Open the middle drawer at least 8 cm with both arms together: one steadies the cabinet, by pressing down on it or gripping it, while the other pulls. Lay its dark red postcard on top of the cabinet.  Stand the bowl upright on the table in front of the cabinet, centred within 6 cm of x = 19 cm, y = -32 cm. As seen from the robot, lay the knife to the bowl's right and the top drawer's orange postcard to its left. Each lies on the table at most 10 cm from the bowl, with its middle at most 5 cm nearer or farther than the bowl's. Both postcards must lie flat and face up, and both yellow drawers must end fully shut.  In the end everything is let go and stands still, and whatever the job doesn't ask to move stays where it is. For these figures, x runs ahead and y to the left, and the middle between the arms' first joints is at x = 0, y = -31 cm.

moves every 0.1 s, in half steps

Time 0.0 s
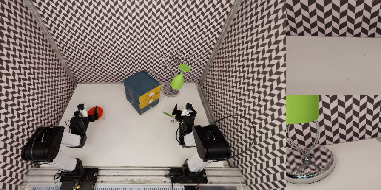C550 R565678377518506598598504482094 L406681378497513599600500504093

R470512499488484497476 L512508503487504502460
R443526499475468495476 L526514506476506502460
R396516495467442492487 L554484522469514505460
R360504494462420489500 L579454535466520506460
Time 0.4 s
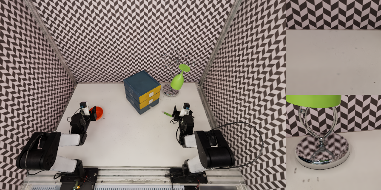C550 R558680376503515599600502496071 L412679380502520598600500498037

R335486496462406489500 L595432544463524508461
R327480494461400487500 L599432542459524511480
R340488492461410487500 L601442538453526512500
R355490487466418487500 L600446535452526514500
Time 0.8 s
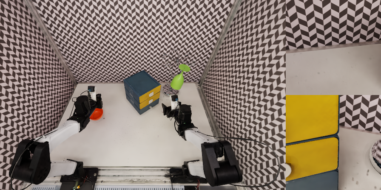C550 R535671379462527588592499540071 L430658390516528594599501483005

R393490488476440490500 L605452538454526515500
R424492495483456493500 L612462542454528515500
R457502494489474496500 L624484545457528514500
R474502494493484496500 L630496546460528513500
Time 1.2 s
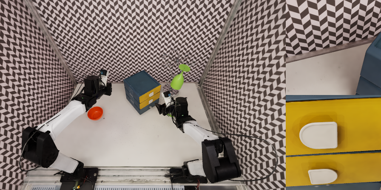C550 R525670379446535577582501557071 L449645401527543586595502469005

R482498494497490498500 L638518546462526513500
R487492499501492498500 L639532547465526512500
R487488502503494499500 L622540541472522509500
R489486503503496499500 L606542537477518507500
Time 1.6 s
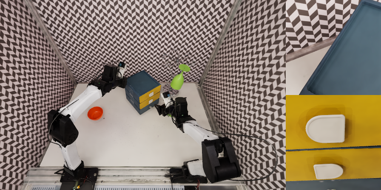C550 R524670378445537575581501559071 L472647411536554576590501456005

R492488502 L575530526484512504500
R495492501 L558514520490508501500
L531508507493506500500
L515504502
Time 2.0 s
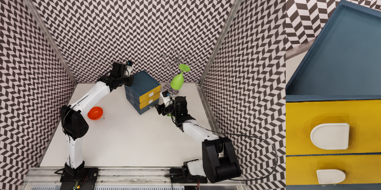C550 R523669378444536575580501560071 L480649415538558572588501453005

L508504498
L509504501
L508502502
L508502502
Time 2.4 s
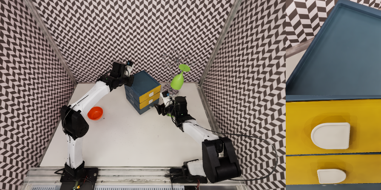C550 R523669378444536574580501560071 L480649414539559571588500452005

L506506501
L504506500
L504502500
hold
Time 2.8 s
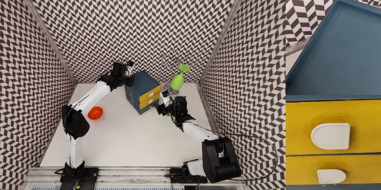C550 R523669378444536575580501560071 L481650415539559570588500452005

L503496499
hold
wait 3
R492498514 L500508500503500499500
R482496527502502501500 L501518498505500499500
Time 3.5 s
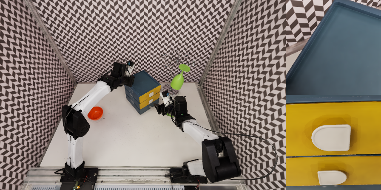C550 R522669379444536574580500560071 L481651415539559570588500452005

R464494549 L500534496
R452494562 L498536492
R454490566 L493514491506500497500
R460488560503504502500 L489522487500500500500
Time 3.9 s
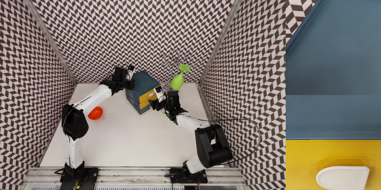C550 R513669388442537573578500562071 L482657414540558571587500451005

R475490546503504502500 L477586464476500514500
R484492535 L465650440452500527500
R495498520 L450700415433500539500
R500500512 L438748389413500549500
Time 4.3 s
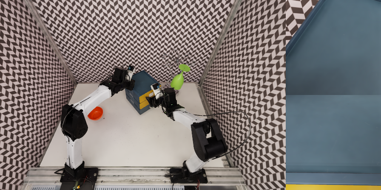C550 R510669392442537573578500562071 L482657414540557572587500451005

R503498506 L422788364399500557500
R503498506 L409828340385500565500
R503498506 L410820341385500565500
R501498505 L410816341388500564500
R501498505 L409816342388500564500
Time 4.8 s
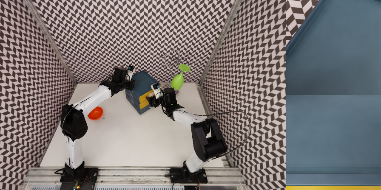C550 R510669392443537573579500561071 L482657414540557572587500451005

R500498504 L412816342388500564500
R501500503 L412816342386500563500
L409816342386500563500
L410816341386500563500
L412816342386500563500
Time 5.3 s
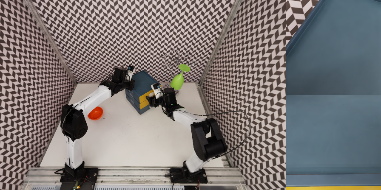C550 R510669393443537574580501561071 L482657414540557572587500451005

R499498502502500501460 L410816341386500563500
R499498502502500501460 L412816342386500563500
R508500486500498500460 L412816342386500563500
R514500469500496500463 L412816342386502563500
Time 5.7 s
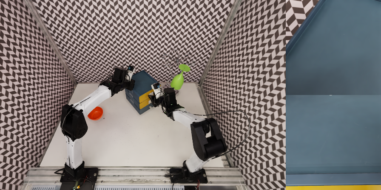C550 R511669393444536575580500560038 L482657414540557572588500452005

R536502438498496499463 L412816342386502563500
R554504409498494499463 L412816342386502563500
R566506388496492500490 L412816342386502563500
R569508383494490499490 L412816342386502563500
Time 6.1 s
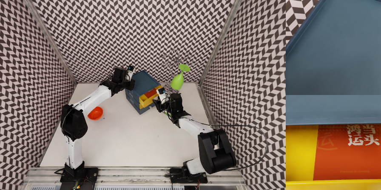C550 R519669382444535575580500559038 L482657414540557572588500452005

R570510381494490499490 L412816342386502563500
R570510381494490499490 L412816342386502563500
R562508390496492500490 L412816342386500563500
R554506404496492500490 L412816342386502563500
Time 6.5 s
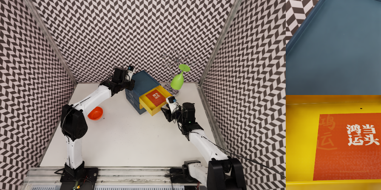C550 R531668366444535575580500560038 L482657414540557572588500452005

R542504429497494501490 L412816342386502563500
R532500449499496502490 L412816342386502563500
R516500468 L412816342386500563500
R507498476 L412816342386500563500
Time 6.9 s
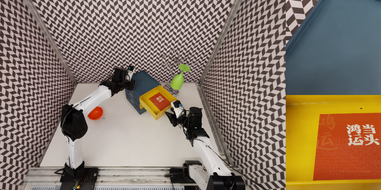C550 R536668360444536575580500560038 L482657414540557572588500452005

R503498483 L412816342386500563500
R502498485 L412816342386502563500
R502498485 L412816342386502563500
R502498485 L412816342386500563500
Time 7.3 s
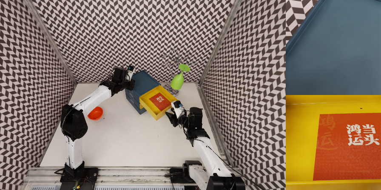C550 R536668360444536575580500560038 L482657414540557572588500452005

R499500486 L412816342386500563500
R497498489 L412816342386500563500
R495498493 L412814342386502563500
R495498497 L412816342386502563500
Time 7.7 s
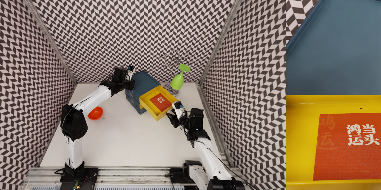C550 R537668358444536575580500560038 L482657414540557572588500452005

R495498497 L412816342386502563500
R495500497 L412816342386500563500
R493502496497498501523 L412816342386502563500
R492506493496496500523 L412816342386502563500
R503502479491498499521 L412816342386500563500
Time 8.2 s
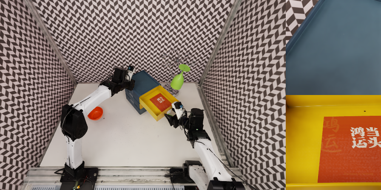C550 R536667357442534574579501562059 L482657414540557572588500452005

R520502470484502495500 L412816342386502563500
R524478475476506486500 L412816342386502563500
R525456485469508477500 L412816342386500563500
R510446506464510470500 L412816342386502563500
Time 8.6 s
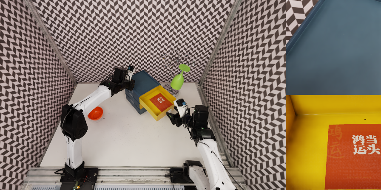C550 R538656355443538573579500562059 L482657414540557572588500452005

R505462519458512464500 L412816342386502563500
R481500544453514458496 L412816342386502563500
R469528568451516457500 L412816342386502563500
R452556590450514455500 L412816342386500563500
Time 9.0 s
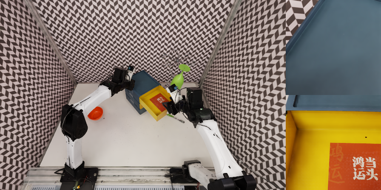C550 R531646362447553566578498563056 L482657414540557572588500452005

R446568603455516455500 L412816342386500563500
R455578589466514459500 L412816342386502563500
R465592575476512465500 L412816342386502563500
R488604548481512473500 L412816342386500563500
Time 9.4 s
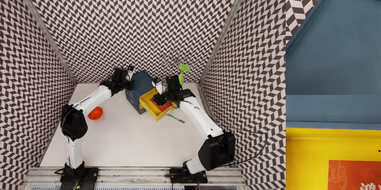C550 R518657378458573554577498563056 L482657414540557572588500452005

R496600539485510478500 L412816342386502563500
R501580526492508482500 L412816342386500563500
R506574513495506485500 L412816342386502563500
R509562505495506485500 L412816342386502563500
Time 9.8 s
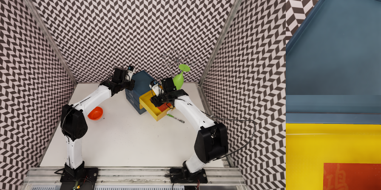C550 R517666381461577551578498562056 L482657414540557572588500452005

R511548504495506485500 L412816342386500563500
R509534508498506487500 L412816342386500563500
R510532506495504488500 L412814342386502563500
R509534505495504488500 L412816342386502563500
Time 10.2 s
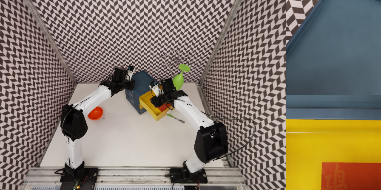C550 R517667381462577552579497562056 L482657414540557572588500452005

R510536503494504487500 L412816342386500563500
R508532502495504488500 L412816342386500563500
R507522500496502491500 L412816342386502563500
R506512497 L412816342386502563500
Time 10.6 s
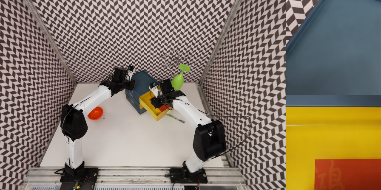C550 R517671382466579551579495561056 L482657414540557572588500452005

R504504498 L412816342386502563500
R502504497 L412816342386500563500
R500504496 L412816342386500563500
R500502496 L412816342386502563500
R499502497 L412814342386502563500
L412816342386500563500
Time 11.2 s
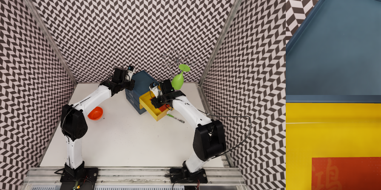C550 R518671382467580551580494560056 L482657414540557572588500452005

L412816342386500563500
L412816342386502563500
L412816342386502563500
L412816342386502563500
R500510500 L412816342386500563500
R500522500 L412816342386502563500
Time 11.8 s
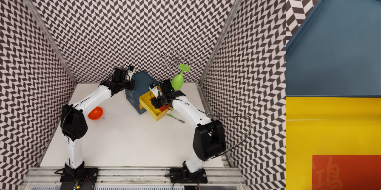C550 R518673381468581550579494561056 L482657414540557572588500452005

R505534491496500500500 L412816342386502563500
R507536488492500498500 L412816342386502563500
R509526489493500496500 L412816342386502563500
R510526487491500495500 L412816342386502563500
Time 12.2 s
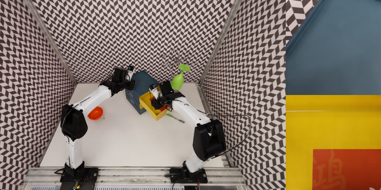C550 R518674381467580550579495561056 L482657414540557572588500452005

R528526500492502493500 L412814342386500563500
R546524513496504491500 L412816342386502563500
R556522523496506491500 L412816342386502563500
R568520535497510489500 L412816342386502563500
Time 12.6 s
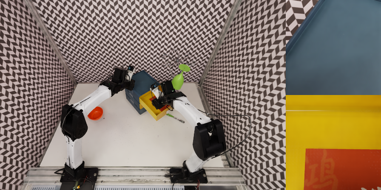C550 R520674383466580550579495562056 L482657414540557572588500452005

R556514531499510490500 L412816342386500563500
R540506523502508492500 L412816342386500563500
R529500510502508489500 L412816342386502563500
R531492511504508489500 L412816342386502563500
